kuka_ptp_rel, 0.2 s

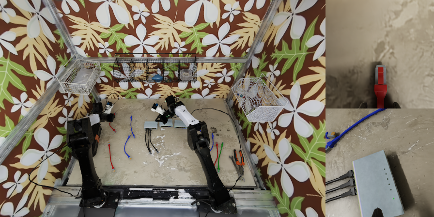R joints 23 151 136 -52 -41 -38, 488 31 68, 0 73 -69, 94 -23 -25, 0. L joints 14 133 91 -8 15 19, 561 394 15, 64 -12 -76, -20 -98 -1, 24. Camera -97 -48 886, 65 4 -76, 4 -100 -2

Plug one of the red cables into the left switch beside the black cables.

L: PTP_REL {A1 0.05, A2 0.16, A3 0.62, A4 -1.09, A5 0.07, A6 0.01}
L: GRIP(0.0)
